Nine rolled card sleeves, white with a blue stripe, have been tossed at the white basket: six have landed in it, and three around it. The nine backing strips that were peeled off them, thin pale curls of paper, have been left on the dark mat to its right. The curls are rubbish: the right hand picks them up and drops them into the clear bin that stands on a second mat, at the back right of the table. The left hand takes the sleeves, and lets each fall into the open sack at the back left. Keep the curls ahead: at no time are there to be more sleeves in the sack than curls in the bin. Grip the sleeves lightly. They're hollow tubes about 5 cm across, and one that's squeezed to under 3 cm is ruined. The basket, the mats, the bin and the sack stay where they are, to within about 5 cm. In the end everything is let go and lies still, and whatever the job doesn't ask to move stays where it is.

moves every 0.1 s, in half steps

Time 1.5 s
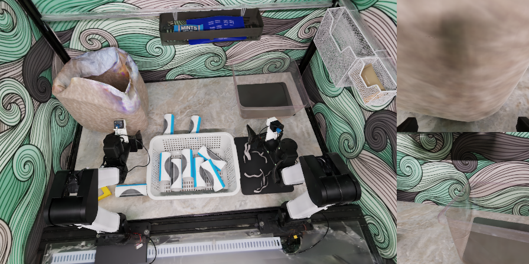C561 R557694367469509595595499531093 L419708364493542591600505505093

R499552476464494494460 L488524467476488493485
R497606452431488486460 L476550436453474487485
R501604424411482477468 L468536402439456474492
R506594406403478472488 L463516384436442468500
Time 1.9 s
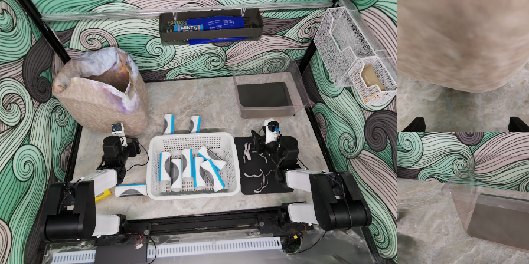C561 R558701363467529590594501534048 L418712357489556582599501512079

R510564400406474466494 L470488374438432460500
R514546393404472460500 L480480363439426454500
R517536389404470456500 L497484356439422448500
R519524387407468452500 L509486352439420444500
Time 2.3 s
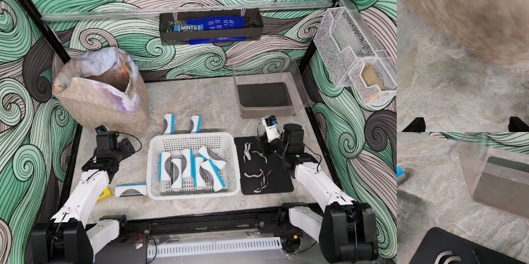C561 R560702354468566568590499544043 L415704341481578560586484548079

R521520391409468452500 L521490353439418442500
R524522397413470451500 L529486355441418440500
R519524413422472457500 L540484360444418439500
R514514427436472464500 L548482365444418439500
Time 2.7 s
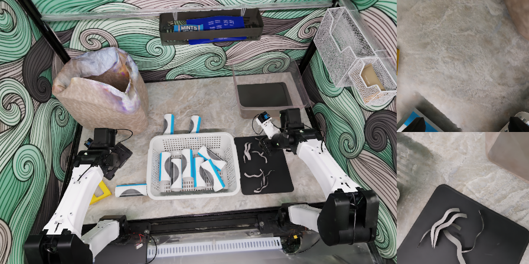C561 R562702347477589538584498555043 L419701327487593535561479577079

R507502454457478475500 L552482371446418439500
R501494476473482482500 L556482375446418439500
R499494484485488489500 L547488391449424445500
R499494488490492493500 L542488406455432453500
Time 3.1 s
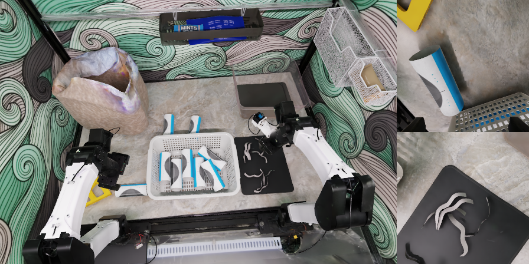C561 R563702344484596521578499562043 L426698311509599511518488598079

R501496486494496496500 L528488434468446468500
R499494490496496498500 L515488453477458479500
R498494492 L508488468485474489500
R496494492 L503490476490484493500
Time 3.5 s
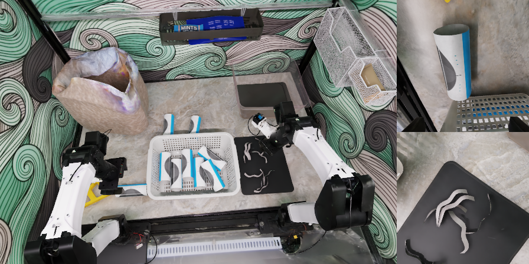C561 R563702343485597520578500563043 L428698306518598504499496600079

R498494494 L503490478492492496500
R498494498 L503490480492494498500
R500496500 L501490480492494498500
L501490480494494500500
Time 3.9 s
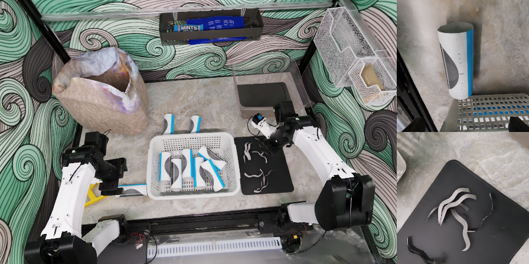C561 R563702342485597519577500564043 L428698305519598503496498600079

L501492484496496500500
L501492490
L500496496
hold
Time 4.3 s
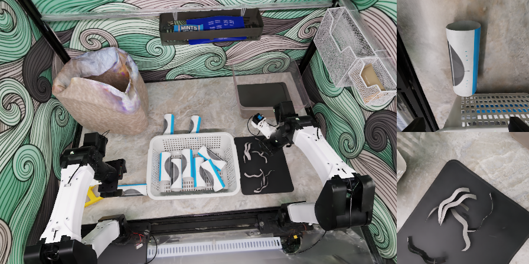C561 R563702342485597519577500564043 L429696304519598502495499600079

hold
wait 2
R503514510506500502500 L499528520508500498500
R509530517510498503500 L500554538516500499500
R519558515512498503500 L502598536514498499500
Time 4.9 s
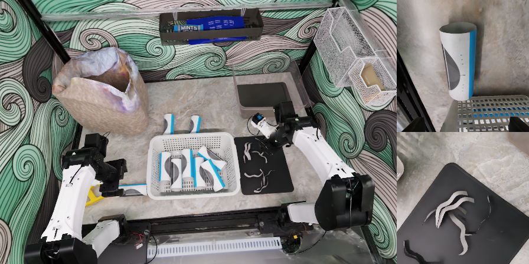C561 R563703343485596521577498564043 L429701305519598505494496600079

R526582508510498501500 L504624528512498497500
R522594503508496502500 L505618516508498498500
R512598507506494502500 L503598512506500498500
R504588504502496502500 L501568512506500500500
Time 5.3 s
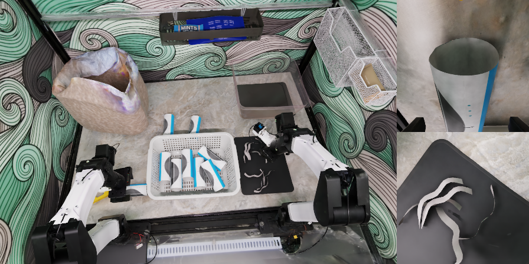C561 R567716342485597522576497565043 L429717304520598503493499600079

R500578500500498502500 L502554506502500500500
R498556498500498504500 L502538500
R498546494 L504530494500502500500
R498534492498500504500 L504522494
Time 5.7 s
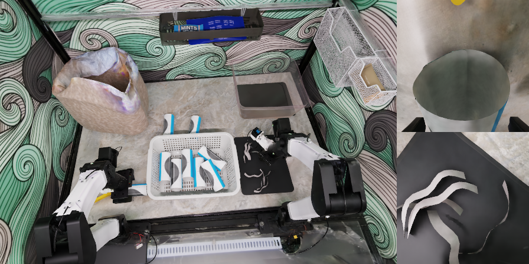C561 R567726342485597521575497566043 L429723305520598503493498600079

R499528486 L502516492498502500500
R499522488496502504500 L502514492496500500493
R499520484494502504500 L503514490496502500493
R499518484494502504494 L503514490498502500474
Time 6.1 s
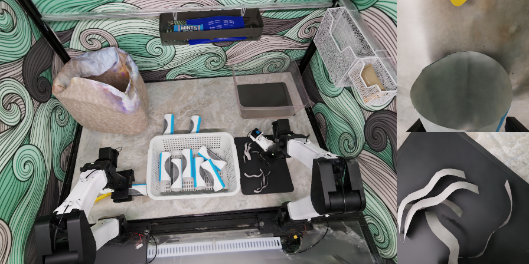C561 R567727342485597521575497566041 L429724305521598503492499600067

R499518484494502504494 L502512492498502500478
R499516484494502504473 L502510492498502500477
R499518484494502504476 L502504496498502500488
R499514486494502504475 L502500492496500500493
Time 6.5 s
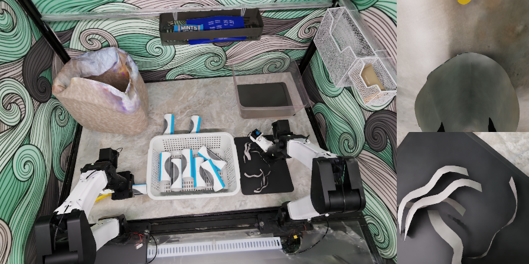C561 R567728341484597520575498566013 L430724304521598503493499600042

R501512490496500502486 L503500488
R501512490496500500488 L499486478492500498500
R501512490496500500488 L498474470488500497500
R501510488496500500488 L492442463488502495500
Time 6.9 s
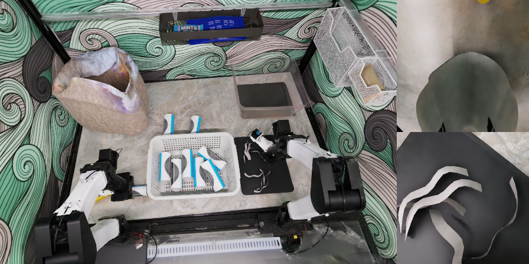C561 R567728341484597520575499566013 L430724302521598500492502600040

R501510486494500500490 L488412471492502496500
R501504478490500499490 L485380481502502498500
R502500472488500499490 L491366479506504496500
R502474462486500499490 L495360480510504497500
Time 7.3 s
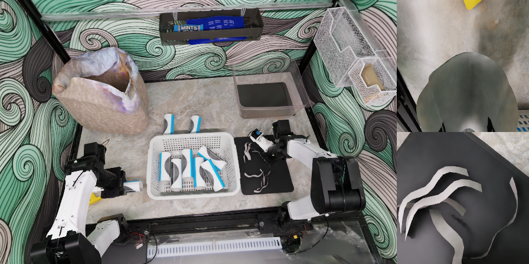C561 R567728341484597519575500566013 L426705303521598506491496600040

R503446454484500499490 L497360484514504497500
R502392464496500502490 L496384494516506501500
R501342490512500503490 L496406502518504503500
R499340514526500504490 L498446498510504501500
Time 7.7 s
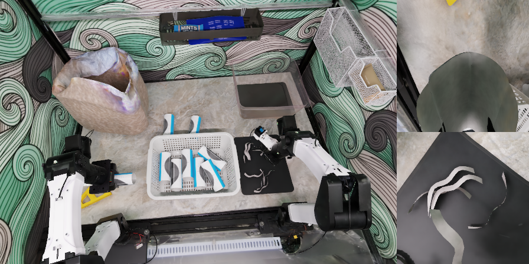C561 R567712338483596521576499565013 L425687304520597516492485599040

R499362522528500504490 L500472496506502500500
R500424506514500501490 L500486494
R500462498 L500488496
R500480496 L500488498
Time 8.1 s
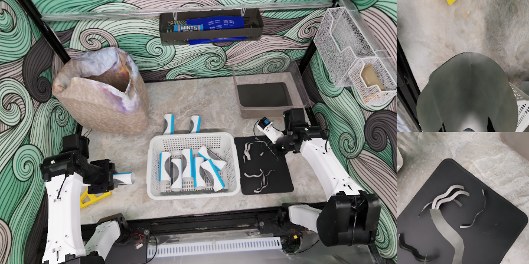C561 R567701340482594528576495565013 L425686304520597516492485599040

R500480500 L500488498
R500480504 L498488500
R500480506506498500490 L498490502
R500484506506498500490 L498494502
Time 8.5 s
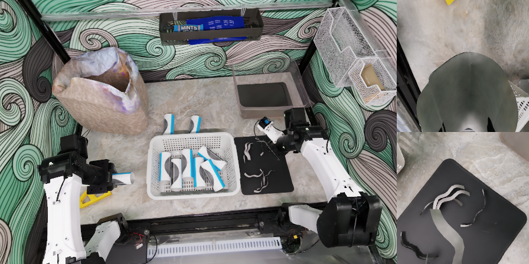C561 R567700340482594529576494565013 L425685303520596518493483598040

R500490504
hold
hold
hold
